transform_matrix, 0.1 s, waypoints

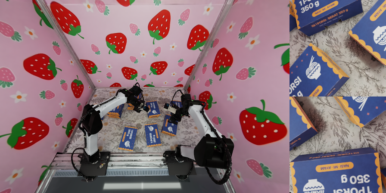R 247 -264 159, 17 38 -91, 88 -47 -3, 90. L 295 -62 169, -17 -62 -76, -75 58 -31, 0. Camera -73 -51 800, 64 -1 -77, -1 -100 0
right matrix: 0.436 0.884 0.168 0.247 0.801 -0.466 0.376 -0.264 0.410 -0.029 -0.911 0.159; gripper: 0.090
left matrix: -0.638 -0.751 -0.169 0.295 -0.520 0.583 -0.625 -0.062 0.568 -0.311 -0.762 0.169; gripper: 0.000

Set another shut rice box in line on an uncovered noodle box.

right matrix: 0.362 0.916 0.173 0.215 0.825 -0.401 0.399 -0.324 0.435 -0.001 -0.900 0.145
left matrix: -0.640 -0.745 -0.189 0.284 -0.468 0.572 -0.673 -0.138 0.609 -0.342 -0.715 0.137
